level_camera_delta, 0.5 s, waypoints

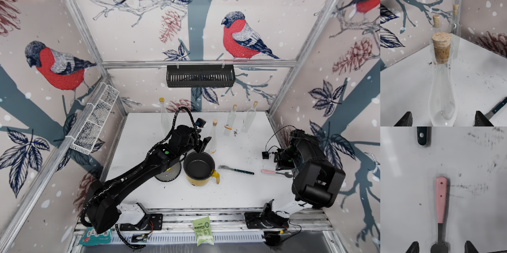R 475 783 377, -8 100 1, 16 0 99, 45. L 68 593 440, 66 35 66, 70 0 -71, 61. Camera 879, 0 77 64, 100 0 0

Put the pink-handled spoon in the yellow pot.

R500500500500500500499 L502477506506497494501
